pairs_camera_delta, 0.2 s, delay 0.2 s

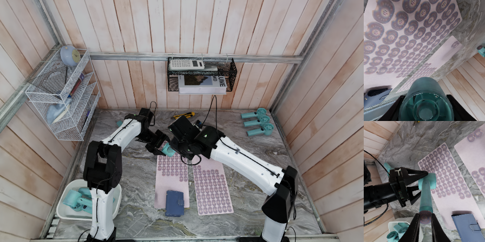R -15 105 780, -31 16 94, 77 61 15, 19. L -70 134 913, 66 53 53, 59 -81 8, 54. Camera 896, 3 -64 -76

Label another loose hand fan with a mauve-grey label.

R: position x=+2 y=+2 z=+1 rotation rx=-0.4 ry=+0.3 rz=-0.3 grip=-3 | L: position x=-1 y=+0 z=+1 rotation rx=+0.2 ry=-0.3 rz=+0.1 grip=-41
